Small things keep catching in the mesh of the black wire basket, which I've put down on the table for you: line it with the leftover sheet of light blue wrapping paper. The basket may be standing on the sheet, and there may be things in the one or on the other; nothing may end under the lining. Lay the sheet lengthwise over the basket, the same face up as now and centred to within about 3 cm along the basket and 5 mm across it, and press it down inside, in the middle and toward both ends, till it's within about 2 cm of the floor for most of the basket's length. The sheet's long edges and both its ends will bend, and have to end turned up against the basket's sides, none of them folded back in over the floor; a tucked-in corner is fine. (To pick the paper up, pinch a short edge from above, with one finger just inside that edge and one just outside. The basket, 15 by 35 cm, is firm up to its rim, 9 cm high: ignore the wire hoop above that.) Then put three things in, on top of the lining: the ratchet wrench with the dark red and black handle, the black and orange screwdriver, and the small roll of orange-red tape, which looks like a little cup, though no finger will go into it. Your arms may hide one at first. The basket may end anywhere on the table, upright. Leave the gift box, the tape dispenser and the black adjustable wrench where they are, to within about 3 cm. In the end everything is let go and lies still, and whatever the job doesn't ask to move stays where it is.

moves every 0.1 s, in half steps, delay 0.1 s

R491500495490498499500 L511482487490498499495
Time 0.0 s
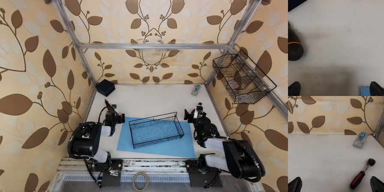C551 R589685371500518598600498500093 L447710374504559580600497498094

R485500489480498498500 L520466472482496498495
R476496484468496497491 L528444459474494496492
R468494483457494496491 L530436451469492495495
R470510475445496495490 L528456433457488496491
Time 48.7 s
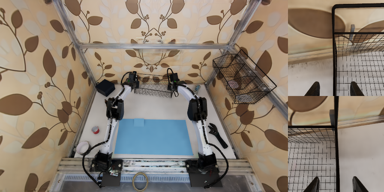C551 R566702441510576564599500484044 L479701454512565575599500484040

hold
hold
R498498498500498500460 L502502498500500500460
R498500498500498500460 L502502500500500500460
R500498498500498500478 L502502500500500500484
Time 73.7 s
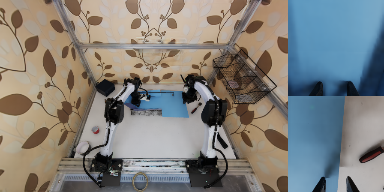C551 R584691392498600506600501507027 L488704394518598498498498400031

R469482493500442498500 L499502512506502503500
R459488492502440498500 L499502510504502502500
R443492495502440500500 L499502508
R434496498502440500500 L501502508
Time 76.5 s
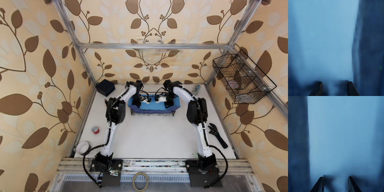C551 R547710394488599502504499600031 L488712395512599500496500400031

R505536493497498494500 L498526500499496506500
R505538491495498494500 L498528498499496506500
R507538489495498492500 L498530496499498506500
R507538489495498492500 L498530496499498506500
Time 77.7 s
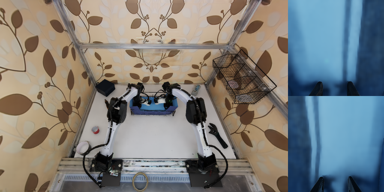C551 R547715394490600502503498600031 L488717395507600500496500400031

R505512491
R504506496
R504502496
hold
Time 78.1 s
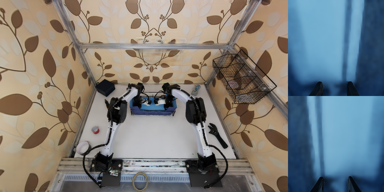C551 R547717394491600501503500600031 L488717395507600500497500400031

hold
hold
hold
L500470500
L500440500
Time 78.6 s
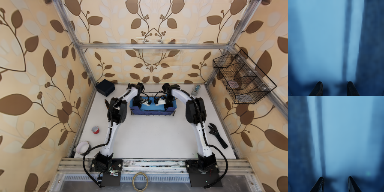C551 R548717394491600500503500600031 L488717395507600500497500400031

L500412498502500498500
L497398492504500498500
L494398482502500498500
L494418480
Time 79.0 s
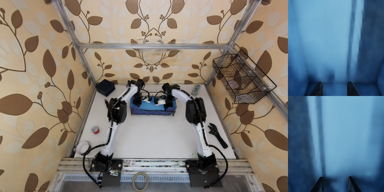C551 R548717394491600500503500600031 L489707397507600502497502400031

L497404484508500495500
L497392486515500491500
L497372488521500488500
L499380492523500488500
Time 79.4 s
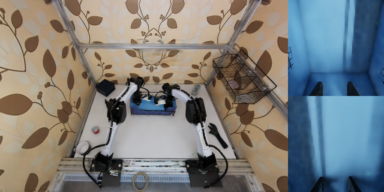C551 R548717393491600500503500600031 L488699396508600505497505400031

L491378491523500488500
L483386491521498488500
L483410489515498491500
R490476499500498504500 L477424490511484491505
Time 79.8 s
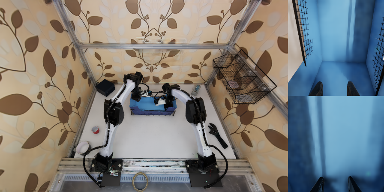C551 R548717393492600500503500600031 L488686396511599513498513401031

R478454500501498508500 L469434491507472491505
R454448502501498514506 L459442492503458492505
R427446511506500522506 L449446491499450492500
R404464509506498526506 L443450489497446494500
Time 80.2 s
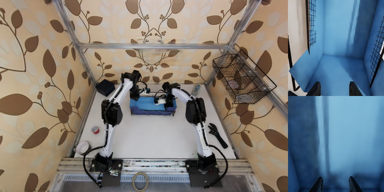C551 R545712393490599500503500600036 L483684396511599513513512402038

R394482504503500528500 L439452489497444494500
R392494506501500528505 L439450491501444494505
R394498509501502528500 L439448491503444494505
R407506512502502526500 L439450489503444494505
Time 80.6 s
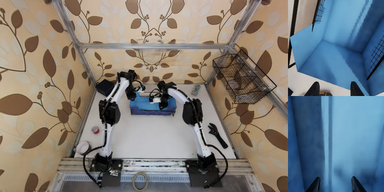C551 R532711393480598500501501600042 L475684396508599511539507408043

R415514512502504524500 L439454487504444496500
R433526514504504520500 L439458487502444496500
R444534521506502518500 L439462487502444496500
R458522522507502515500 L441466487502444496505
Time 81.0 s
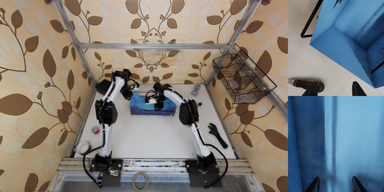C551 R524715392476597498502502600042 L466683396505599511563505422045

R468512519507502513500 L440468485502444496505
R471504515505500512500 L442472485502444496500
R473500512505500512500 L442474485502444498500
R473500510505500512500 L445478487500444498500
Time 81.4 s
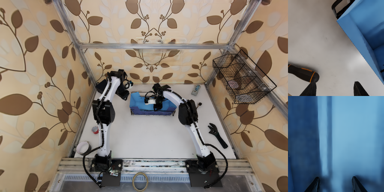C551 R523717393475597499503502600042 L457685396502600508581503442050

R473498512505500512500 L445482489500444498500
R477500508505500510500 L447490489500444498507
R484500505503500506500 L447498489498444498506
R492502501 L449506489500444498505
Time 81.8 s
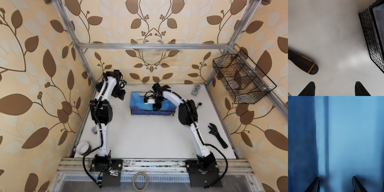C551 R520716394471596501503500600042 L449687395501600505594501466056

L449508493504444498500
L449512495506442499500
L448502501512442499500
L448492505516442501505
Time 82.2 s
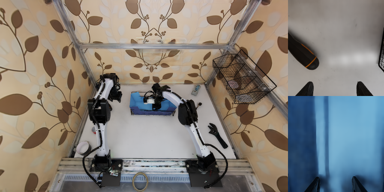C551 R520717394470595501503500600042 L441695393500600500600500493057

L446488505518444500505
L446486507518444502505
L448486507518446502500
L462480505516458503500
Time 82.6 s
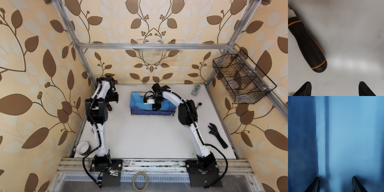C551 R520717394470596501503500600042 L434699393499600502598501520064

L466476505516464503500
L470474505514468503500
L470474501514470503500
L470474499512472503500
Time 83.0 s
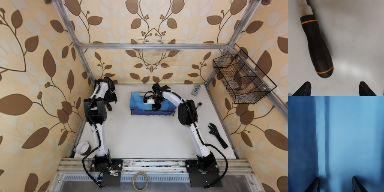C551 R520717394470596501503500600042 L430702394497600504594501535064

L476472498510480501500
L478470500512482503500
L478472500512482503500
L478474498510480503500
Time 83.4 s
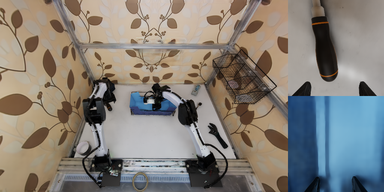C551 R520717394470596501503500600042 L428703394497600504590501544064

L476472496510482503500
L480470498510486503500
L486470495508490501500
L490468497508494501500
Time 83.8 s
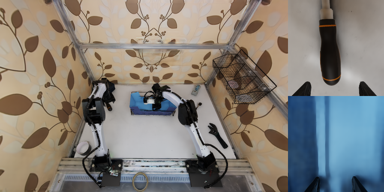C551 R520717394470596501503500600042 L426704394496600505587501550064

L490468497508496501500
L490468497508498503500
L492468497508498501500
L492468497508498501500
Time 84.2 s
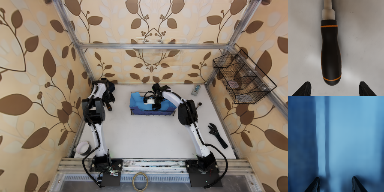C551 R520717394470596501503500600042 L425703394496600506586501550064

L494476499506498501500
L498488498
hold
L502508498
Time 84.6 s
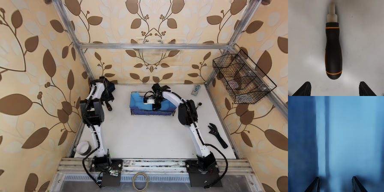C551 R520717394470596501503500600042 L425699394495599509586499551064

L500504500
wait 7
R500468502 L500522502
R500438502502500502500 L500540502
R498438504 L500542500500498500500
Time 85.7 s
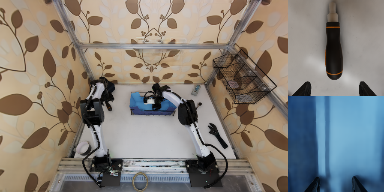C551 R520715394471596501503500600042 L424701394495599509586499551064

R498424502509500505500 L500546500
R502414496509500507500 L498546504
R502388498515500511500 L496550504500496500500
R500394500515500511500 L498542502
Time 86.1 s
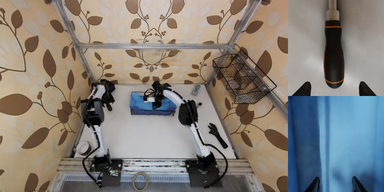C551 R520708394469595503503497600042 L425706393495599509586499552064

R508390499515504511500 L496546502
R516396497511510509500 L498552502
R518410496507512507500 L498556498
R530410495503526508500 L498560498
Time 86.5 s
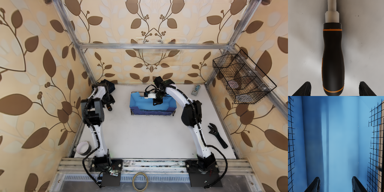C551 R521695394466594509505492600042 L424710394495599510585499553064

R540408498501540506500 L498560498
R552406501499550506500 L498550498496498500487
R560410499496556504500 L498538496496498500487
R566424496492556503500 L498528496496498500460
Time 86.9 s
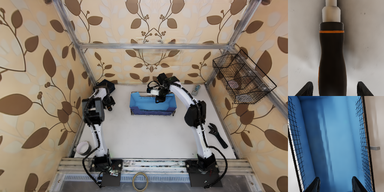C551 R527685394468594514524494597042 L424714394495599510585499553052

R568438496490558501500 L500524496496500498464
R570452494488558499500 L501524494496500498479
R570456494488556497500 L501524494496500498479
R572460494490556497500 L501510494496500498479
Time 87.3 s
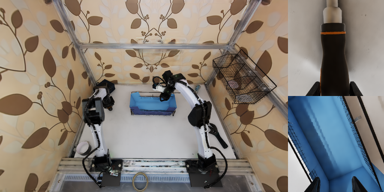C551 R538682393475596514550501587042 L424714394494599510585499553037

R574460493490556497500 L501498494
R576462493492556497505 L501476494
R576466491490556495505 L501454492
R575470489491556495500 L500438496
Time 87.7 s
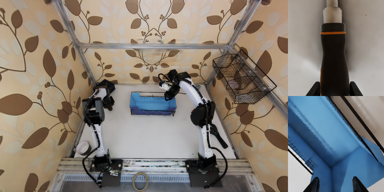C551 R549681393482597513571504570046 L424714393494599509585500553037

R575474489491556495500 L500424500
R577472489496556496500 L500436504
R577472489496556496500 L500452502
R579474489498558496500 L500462500
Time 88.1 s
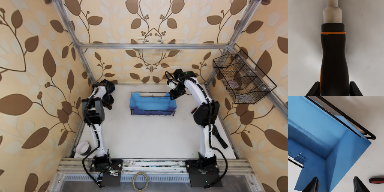C551 R561680392489599511588505548046 L424709393495600507585501553037

R576476493498558496500 L500462502
R576484491498558496500 L499462508506500499490
R574488491497556494500 L499462510508500499490
R571496490497556494500 L499466510508500499490
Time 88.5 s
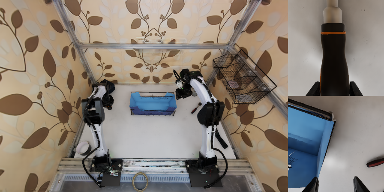C551 R573681392494599510598504521046 L424708393495600506585501553037

R570500494502556496500 L500474504
R568508496506556495500 L500478502
R568510502512558495500 L500480502
R567512508516558495500 L500482504
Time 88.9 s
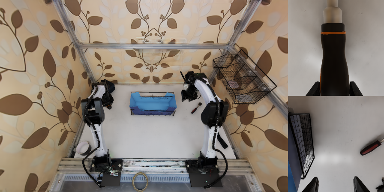C551 R584686389500600506600501494046 L424706393495600507585500553037

R567512512520558496500 L500488504
R568512516520558496500 L500496504
R568514518522558494500
R568514520522558494500 L500504500
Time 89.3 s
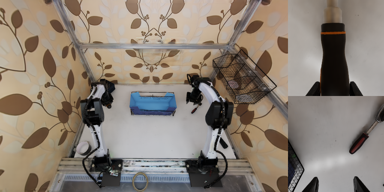C551 R594693387504600507594499466046 L424704393495599509585499553037

R564514518520554494500 L500506500
R548500520520542494500 L500506500
R544494518518536494500 L500506500
R540492517518532494500 L500506500
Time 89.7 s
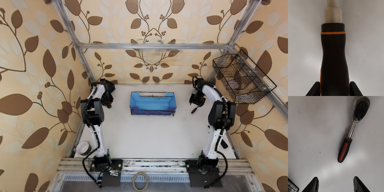C551 R603698387508599508584498446046 L424704394495599509585499553037

R537492513516530495500 L500506500
R533492511514528495500 L500506500
R529486511512522495500 L500506500
R525486512512518495500 L500506500
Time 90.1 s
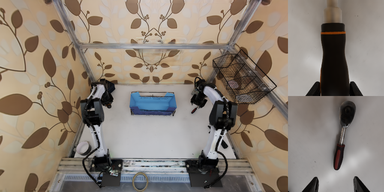C551 R606700388510599510577499436046 L424704394495599509585499553037

R523488508510516495500 L500506500
R523492506510516495500 L500506500
R527492506510516495500 L500506500
R527492508510516495500 L500506500
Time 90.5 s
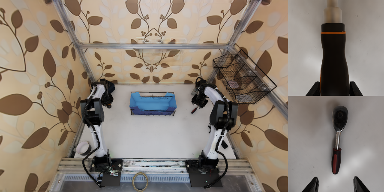C551 R608702388511599510572499431046 L424704394495599509585499553037

R523486508510514495500 L502506500
R517484509508510495500 L500504500
R511484507508506495500 L500504500
R509484507506504495500 L500504500
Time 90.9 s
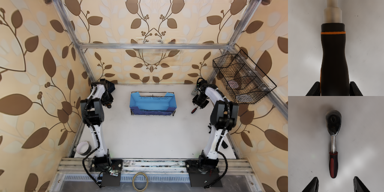C551 R610702388512599511569499428046 L424704394495599509585499553037

R509484507506504495500 L500504500
R509484505506504495500 L500504500
R509484505506502497500 L500504500
R505484506506502497500 L500504500
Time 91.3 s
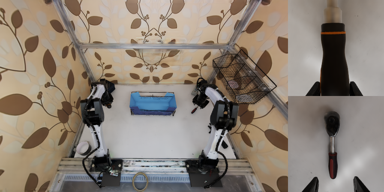C551 R611702388514598511568499427046 L424704394495599509585499553037

R505486506 L500504500
R502490504
R500496504
hold
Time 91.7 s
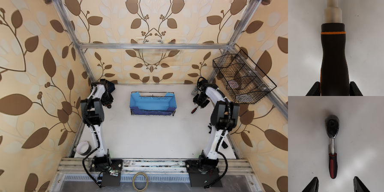C551 R611700389514598513568500427046 L424705394495600509585500553037

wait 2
R501518510 L514490501500510502490
R501536516 L528480501500520502490
R502558518 L546466502500534502490
R499582514 L560452503502546502490
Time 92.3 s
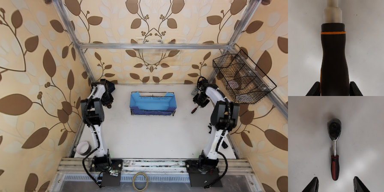C551 R611700391515597517568502427046 L426704394495600509587500549037

R498598502492498501500 L570442502502554504490
R498602496490498501500 L570436500502556504490
R500590496492498501500 L568430498502556504490
R498580498494498501500 L566426496504556502490
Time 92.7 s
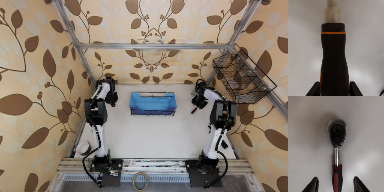C551 R611710392515598516568502427046 L437698396496599510597501524037

R500564498494498501485 L566428492502556502490
R499554494492498501485 L565430490502556502490
R499544492492498501461 L567428490502556502490
R497542488490498501468 L567432490502556502490
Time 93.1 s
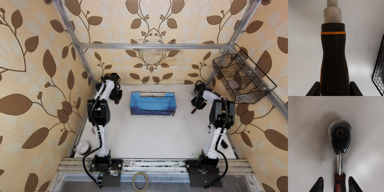C551 R612713393515597518568503427013 L447689397498599513600503497037

R497542486490498501488 L567440490500556502490
R495542484488498503500 L567450488496556502490
R495530484488498503500 L569466488498556504490
R494516482488498503500 L569476488500556504490
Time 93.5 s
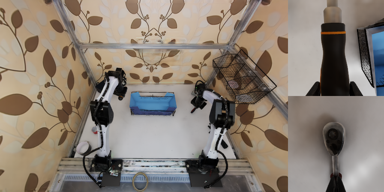C551 R612713394516597519568503427000 L458680399500598517596505471037

R494494482488498503500 L571482486502556504490
R494472482488498503500 L572480496508556503490
R495456486490498503500 L574484501512554503490
R495438492494498503500 L577488505514554503490
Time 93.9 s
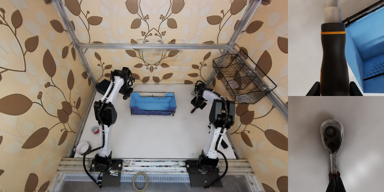C551 R612712391515598514568500426000 L469678397503598518584508446037

R496446500 L581488511516554503490
R496458498 L581488513518554502490
R496470496 L582488517520554502490
R496472498 L582488519522554502490
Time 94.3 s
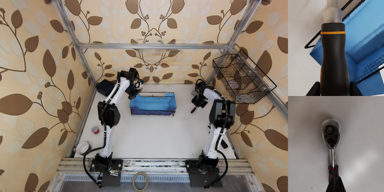C551 R612709391515598513568499427000 L481678397506597522567513427037

R496472502 L580486521524554502490
R496472504 L582484523526554502490
R497472506 L582484523528552501490
R497474506506498501500 L584484523528552501490
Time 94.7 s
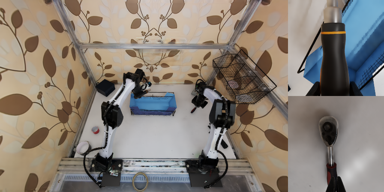C551 R612708391515598512568499427000 L493677398511596528545520413037

R498480504 L584486523528552501490
R498484502 L584492523528552501490
R498488502 L582496523528552503490
R500494502 L585500525528552503490
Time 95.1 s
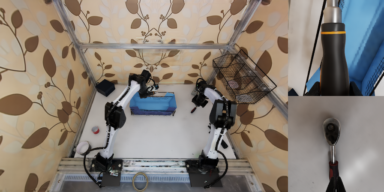C551 R611705392514598514568500427000 L504678399516593533522529407037

L570518522520544504490
L558534521514534505490
L538550519505520506490
L525560514498512504490
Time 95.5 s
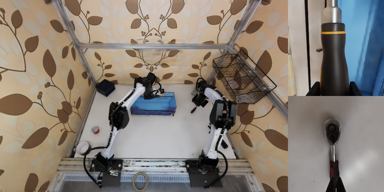C551 R611705392514598514569501427000 L513685399519593533502533406037

L515566513494506505490
L513568513494504505490
L511570511494504505490
L511568509494504505490
